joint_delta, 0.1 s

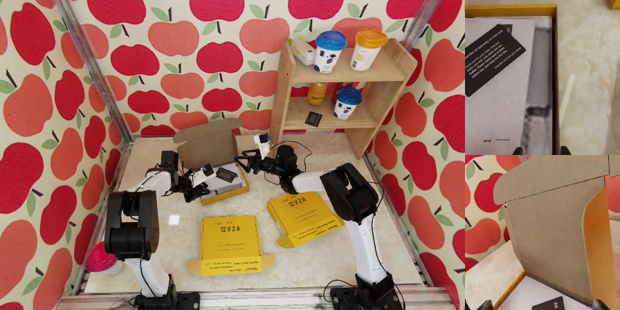R joints 27 130 75 50 -35 25, 482 54 148, 47 88 -7, 77 -45 -46, 70. L joints 0 101 62 -30 40 64, 370 193 93, 27 -65 -71, -94 -33 -5, 23. Camera -132 100 888, 64 -1 -77, -3 -100 -1

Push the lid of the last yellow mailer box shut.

R478478547313388341501 L549486474547538441501
